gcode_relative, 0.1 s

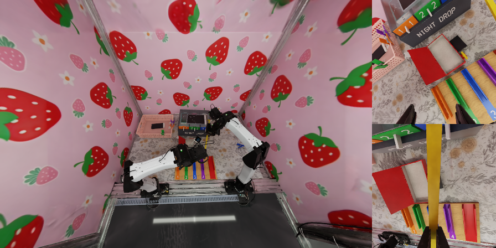R 326 -96 221, 15 28 -95, -22 -92 -31, 9. L 183 64 257, 65 -6 -75, -48 -80 -36, 48. Camera -119 87 893, 63 -2 -77, -3 -100 0

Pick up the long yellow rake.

T1 G91 G1 X1.4 Y7.0 Z-0.3 A1.0 B0.2 C-0.4 S0.0
T2 G91 G1 X-1.0 Y-5.0 Z-1.4 A-0.5 B-1.2 C-0.2 S47.8
